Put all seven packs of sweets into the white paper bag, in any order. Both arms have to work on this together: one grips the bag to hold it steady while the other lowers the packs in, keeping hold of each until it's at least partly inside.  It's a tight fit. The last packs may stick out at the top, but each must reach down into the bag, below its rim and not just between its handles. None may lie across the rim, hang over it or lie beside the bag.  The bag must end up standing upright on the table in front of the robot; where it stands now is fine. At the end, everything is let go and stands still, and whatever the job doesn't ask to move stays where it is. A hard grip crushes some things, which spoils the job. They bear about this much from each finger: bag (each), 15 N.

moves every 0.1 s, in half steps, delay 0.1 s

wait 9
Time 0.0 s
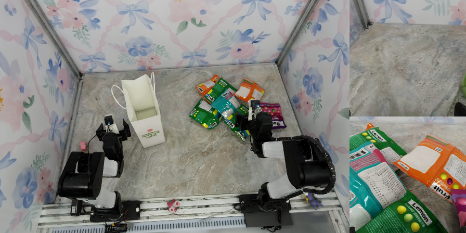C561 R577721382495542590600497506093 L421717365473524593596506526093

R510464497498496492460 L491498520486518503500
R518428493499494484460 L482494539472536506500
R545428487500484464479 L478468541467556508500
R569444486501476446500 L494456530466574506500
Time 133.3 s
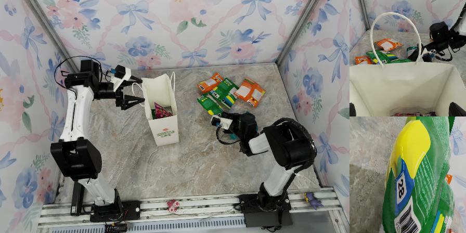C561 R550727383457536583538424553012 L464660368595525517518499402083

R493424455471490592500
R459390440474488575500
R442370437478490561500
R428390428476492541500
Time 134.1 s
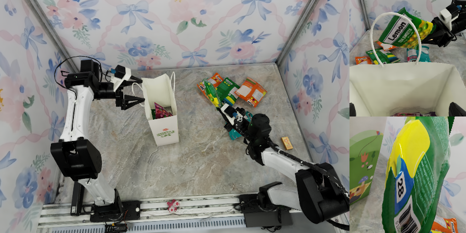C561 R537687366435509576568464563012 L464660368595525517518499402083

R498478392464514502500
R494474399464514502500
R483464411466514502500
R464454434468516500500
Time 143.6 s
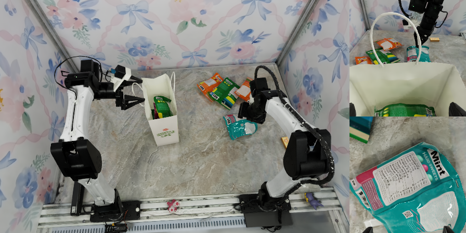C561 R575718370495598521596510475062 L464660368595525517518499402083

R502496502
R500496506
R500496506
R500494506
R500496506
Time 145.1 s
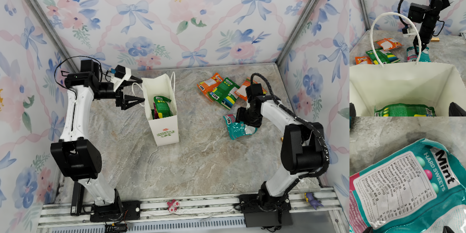C561 R574729371496598520597509476062 L464660368595525517518499402083

R492552498502462500500
R493550488496430498500
R493550482492402498500
R493550476490386497500
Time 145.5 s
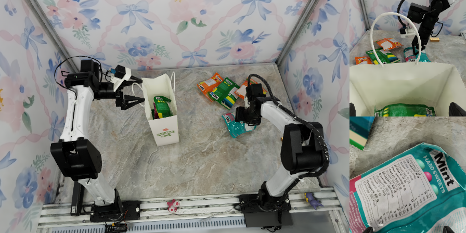C561 R573729374493596525599509492062 L464660368595525517518499402083

R492548471488396495500
R492548465486408495500
R494548462484436495500
R496546458482460497500
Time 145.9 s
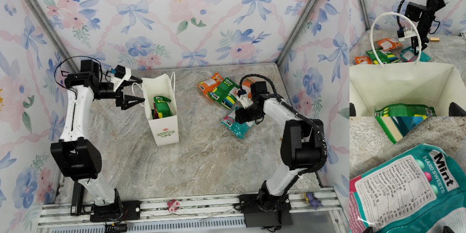C561 R573729376484596523593507536062 L464660368595525517518499402083

R497534456480476497500
R497520456480486497500
R489494443479486487500
R480468431479486475500
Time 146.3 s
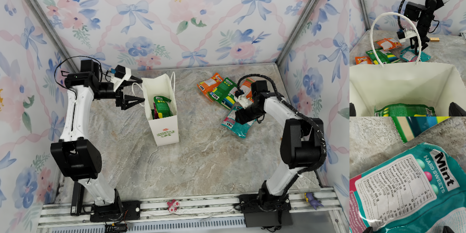C561 R573729376483596521589506545062 L464660368595525517518499402083

R471458412483480453500
R460448400492476437500
R469448404506476426500
R489458411516478423500
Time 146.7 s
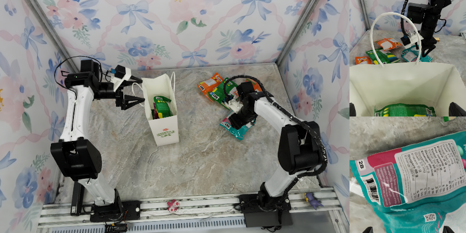C561 R564724366500599515582491557062 L464660368595525517518499402083

R511474416525482421500
R520480425533482422500
R521476441544480428500
R519470453554478433500
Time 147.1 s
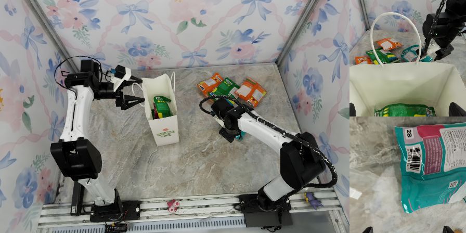C561 R558720354530591529562459566062 L464660368595525517518499402083

R516480465565476444500
R507490474573474450500
R503488482577472458500
R495474490580470467500
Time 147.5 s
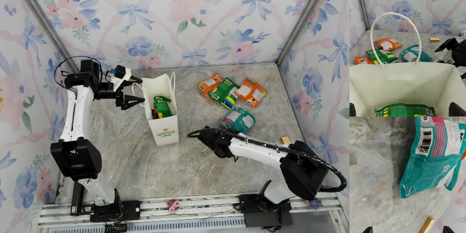C561 R557722345544570556534429562062 L464660368595525517518499402083

R500486506563480480500
R507502518547492491500
R511500521532500498500
R511498515520500495500
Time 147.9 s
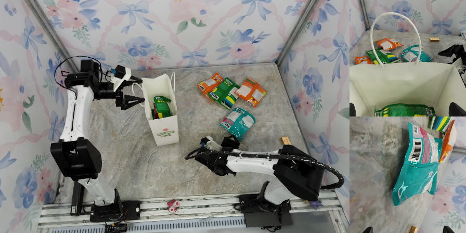C561 R555723344541551576522414546062 L464660368595525517518499402083

R514492507515500491500
R518492503511500489500
R520494499509500486500
R522494499507500486500
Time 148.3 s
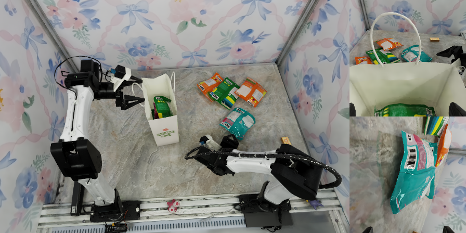C561 R554723345540548578524412541062 L464660368595525517518499402083

R520496499505500488500
R512496499502500492500
R506496500
hold
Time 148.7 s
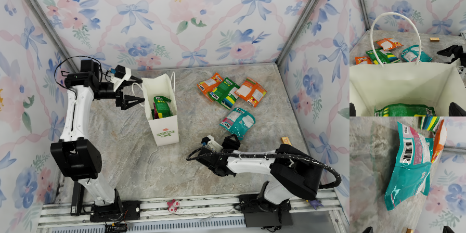C561 R557723345543544579519410540062 L464660368595525517518499402083

hold
hold
hold
R487514521500516502495
R476526543500532502495
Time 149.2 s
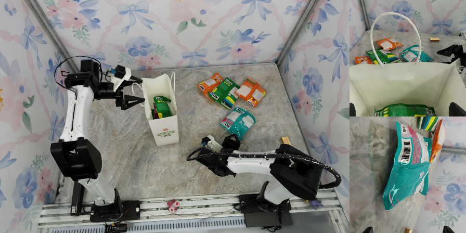C561 R557723345543543579518410539061 L464660368595525517518499402083

R462534562500544504494
R458532566504550508495
R485532547504536508500
R513538525500522506500
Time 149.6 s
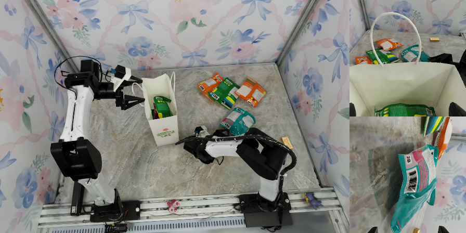C561 R550729356558543569526410534054 L464660368595525517518499402083

R533534510498510502500
R529530516496504502500
R528526530
R528518540
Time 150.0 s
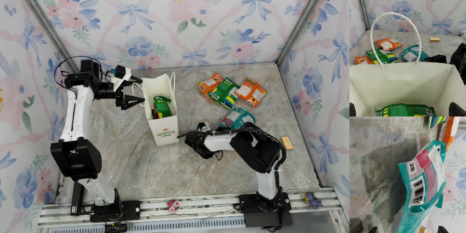C561 R555733360563543565529410532053 L464660368595525517518499402083

R529512546
R527508546498496506500
R514506535498496508500
R501504524497496510500
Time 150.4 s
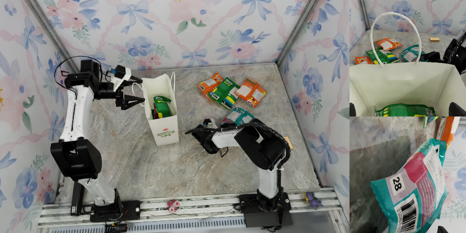C561 R563734366566540564526409531052 L464660368595525517518499402083

R489502515495494510495
R487498511495494510495
R492496508497496510494
R492492508499498510494
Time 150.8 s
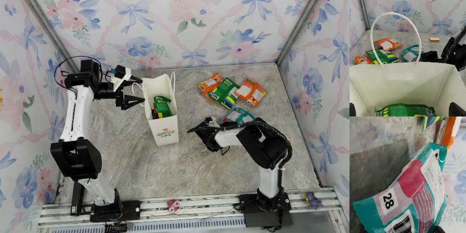C561 R564734368565541564525409533047 L464660368595525517518499402083

R490492505499498512494
R490492505499498510494
R490494505499498510494
R490496505497498510494
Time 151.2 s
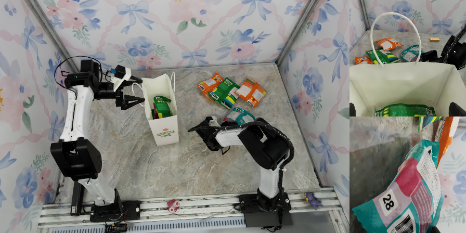C561 R564733368565541564525409532040 L464660368595525517518499402083

R490496505497498510494
R488498503497498510494
R488498503499498510494
R488498503499498510494
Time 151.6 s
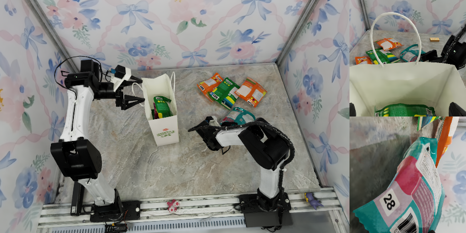C561 R564733368565541564526409533031 L464660368595525517518499402083

R490498503499498510494
R492496504500498506494
R494496504502498504494
R496498504502500502494
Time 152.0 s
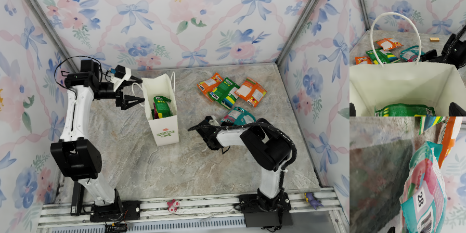C561 R563733368563544564529410534022 L464660368595525517518499402083

R498498504502500500494
R498498502502500500494
R498498502502500500494
R498498502502500500495
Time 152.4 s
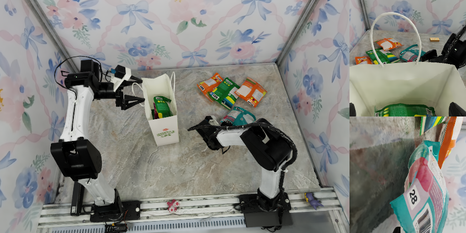C561 R563733368562545564529411534014 L464660368595525517518499402083

hold
hold
hold
R500498502502500500508
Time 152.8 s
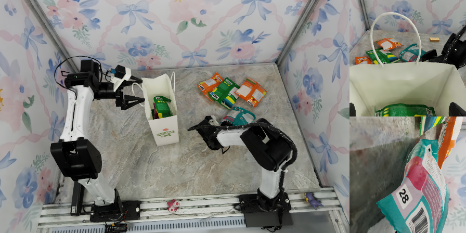C561 R563733368562545564529411534011 L464660368595525517518499402083

R500498502502500500508
R500498502500500500505
hold
hold
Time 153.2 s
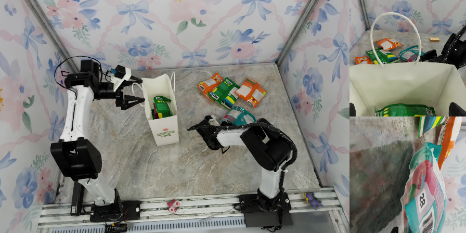C561 R563733369562545565530411533018 L464660368595525517518499402083

hold
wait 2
R502498500500500498491
R502498500500500498491
R502498500500500498495
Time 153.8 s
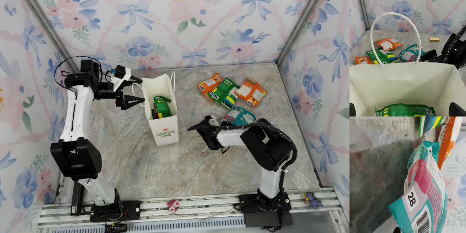C561 R563733369562545565529411534013 L464660368595525517518499402083

hold
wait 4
R502492498508502506500
R504488496515502515500
R511474491532502532500
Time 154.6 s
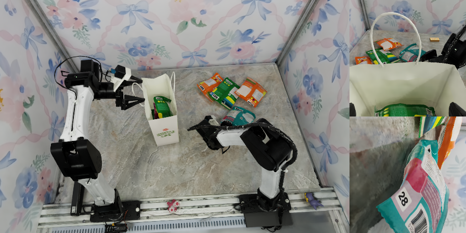C561 R563732369562545565530410533011 L464660368595525517518499402083

R517468485547502549500
R521462481560500566500
R517460485572500578500
R515460487579498585500
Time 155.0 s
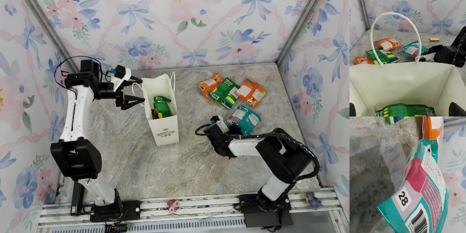C561 R568727364554542573547413515011 L464660368595525517518499402083

R511460491583498589500
R484420495581496589500
R460374500581494587500
R420340501570484580500
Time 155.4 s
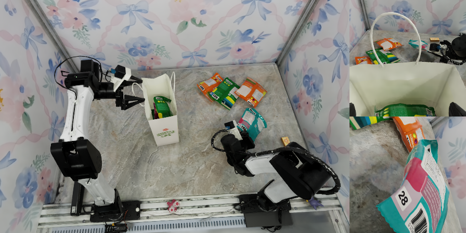C561 R573722358543533584573432489011 L464660368595525517518499402083

R400346490554474569500
R395372474529466548500
R394386466514462535500
R403388448506458526500
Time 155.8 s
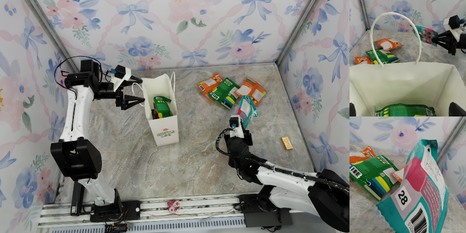C561 R559697356521517596592464486011 L464660368595525517518499402083

R414388433501456524500
R414394429499456520500
R408396435497456518500
R393406444495458516500
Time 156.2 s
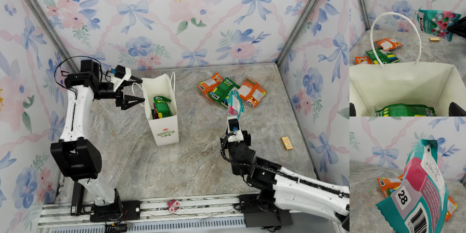C561 R545676345496514599597478507011 L464660368595525517518499402083

R383408449495458516500
R372408457497460518500
R364408460497460518500
R354414454497460520500
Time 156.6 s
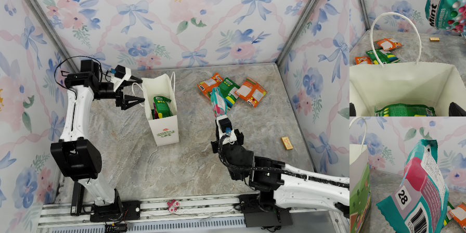C561 R529661338476514596595483526011 L464660368595525517518499402083

R349412445495460522500
R348418433495458524500
R348424427493458524500
R372440433493464522500
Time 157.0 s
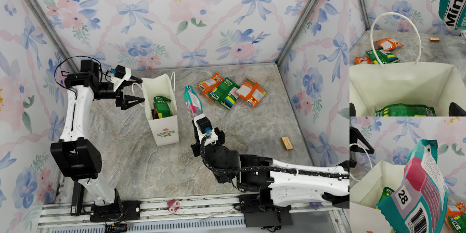C561 R507648330459514590590488542011 L464660368595525517518499402083

R391452440493470520500
R430470458495478518500
R455480473495484516500
R471486484497488514500
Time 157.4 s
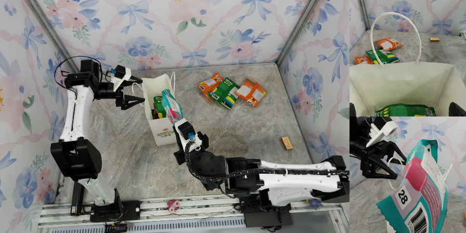C561 R495642323450514585585492552011 L464660368595525517518499402083

R473486486497488514500
R473486486497488514500
R473486486497488514500
R475486487497490514500
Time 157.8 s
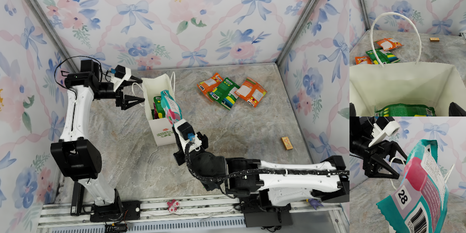C561 R494642322448514584584493553011 L464660368595525517518499402083

R480486491497494512500
R486488493500496508500
R494488498
R500490500
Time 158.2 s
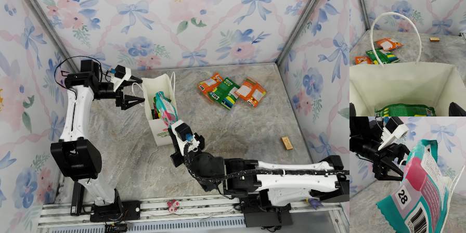C561 R491641321445512582583497556011 L464660368595525517518499402083

R502494500
hold
hold
hold
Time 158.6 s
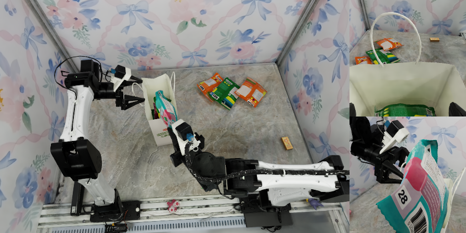C561 R491640321444511582583499556011 L464660368595525517518499402083

R492502528482498503500
R483506553461496508500
R476512575445494509500
R475532583438492506500
R469552578434486504500
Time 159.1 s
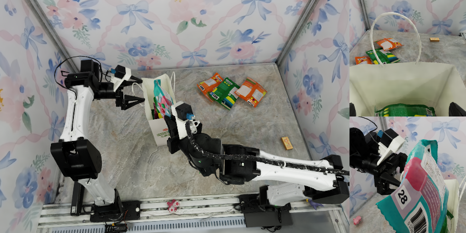C561 R488635330443518580582515555011 L464660368595525517518499402083

R463562578432482504500
R465562582442486507500
R467554582451488509500
R469546582465492510500
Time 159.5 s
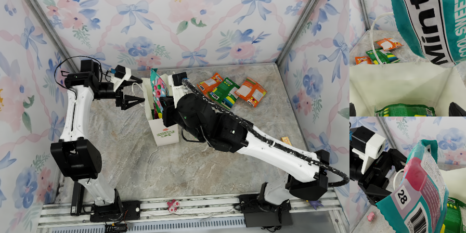C561 R484639347439535571579534550011 L464660368595525517518499402083

R469532584477496513500
R474538571485498513500
R481544555491498512500
R484554529495498512500
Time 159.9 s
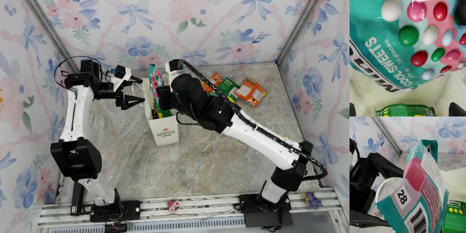C561 R480646360438541567578544545011 L464660368595525517518499402083

R487570515498498508500
R484580503
R486564497502498506500
R487542485505500510500
